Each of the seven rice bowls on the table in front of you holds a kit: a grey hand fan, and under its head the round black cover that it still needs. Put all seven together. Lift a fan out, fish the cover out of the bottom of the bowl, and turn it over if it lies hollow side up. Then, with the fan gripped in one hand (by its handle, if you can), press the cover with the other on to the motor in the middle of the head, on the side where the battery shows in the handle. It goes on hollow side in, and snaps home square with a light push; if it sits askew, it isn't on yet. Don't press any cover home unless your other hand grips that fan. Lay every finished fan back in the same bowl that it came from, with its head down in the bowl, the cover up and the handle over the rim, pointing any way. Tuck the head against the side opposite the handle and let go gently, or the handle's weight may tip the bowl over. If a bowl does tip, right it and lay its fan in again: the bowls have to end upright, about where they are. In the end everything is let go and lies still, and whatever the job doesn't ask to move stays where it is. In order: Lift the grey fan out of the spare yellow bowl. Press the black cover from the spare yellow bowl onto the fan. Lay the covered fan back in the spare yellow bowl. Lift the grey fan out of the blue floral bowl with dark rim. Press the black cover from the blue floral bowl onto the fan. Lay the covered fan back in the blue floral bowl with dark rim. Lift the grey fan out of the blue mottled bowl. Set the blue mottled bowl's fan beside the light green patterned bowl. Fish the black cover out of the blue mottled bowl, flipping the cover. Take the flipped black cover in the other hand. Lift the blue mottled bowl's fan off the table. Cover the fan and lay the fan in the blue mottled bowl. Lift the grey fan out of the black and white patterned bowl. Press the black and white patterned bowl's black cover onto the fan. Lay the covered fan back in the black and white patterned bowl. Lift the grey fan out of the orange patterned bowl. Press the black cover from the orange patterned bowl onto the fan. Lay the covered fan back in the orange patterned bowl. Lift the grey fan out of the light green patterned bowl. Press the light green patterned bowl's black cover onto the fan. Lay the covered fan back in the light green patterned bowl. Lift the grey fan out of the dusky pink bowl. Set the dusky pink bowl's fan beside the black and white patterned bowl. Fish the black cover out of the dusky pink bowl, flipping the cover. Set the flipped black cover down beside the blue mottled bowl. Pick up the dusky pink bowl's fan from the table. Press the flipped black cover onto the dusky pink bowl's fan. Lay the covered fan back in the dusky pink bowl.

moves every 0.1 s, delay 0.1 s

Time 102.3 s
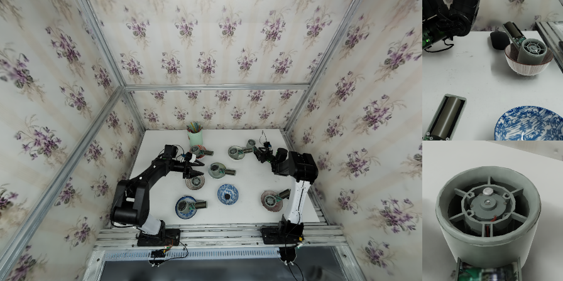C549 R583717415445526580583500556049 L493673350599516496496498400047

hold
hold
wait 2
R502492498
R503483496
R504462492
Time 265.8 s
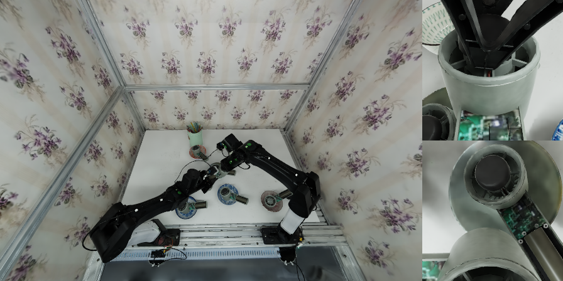C549 R521680357472593523580509559031 L507687348568543559558517420036

R502513502498501498490 L504492500502502497490
R503507502498501497490 L504492500502502497490
R504500501498501497490 L504491501503502497490
R504494500498501497490 L505492500502502497490
R504494501498501498490 L504493500502501498490
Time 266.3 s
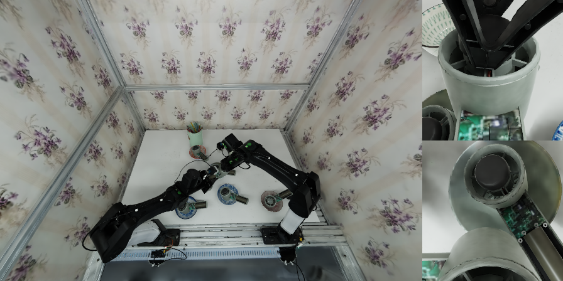C549 R521679357472593523580509559031 L508686348569542559557517420036

R504497500498501498490 L502497500
R503502500498501498490
R502504500 L499503500
R502504501 L498503500
R501504501 L498503501
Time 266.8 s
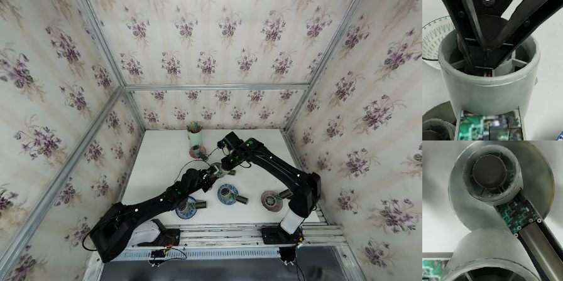C549 R522677357473593524580508559031 L509684348571539559557518420036

R501504501 L498503501
R501504500 L498503501
R501504500 L498503500
R500504500 L498502500
R500503500 L498502501
L499501501
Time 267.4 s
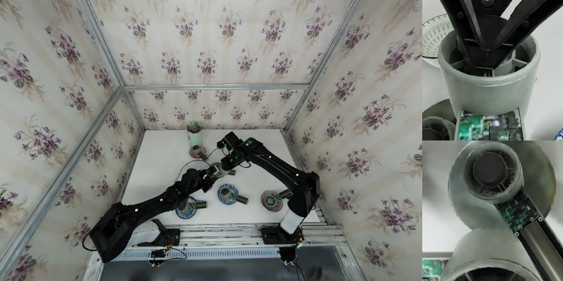C549 R522678357474594522580508559031 L509685348571540558557517420036

hold
hold
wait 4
R501501500
R501502499
R501504499
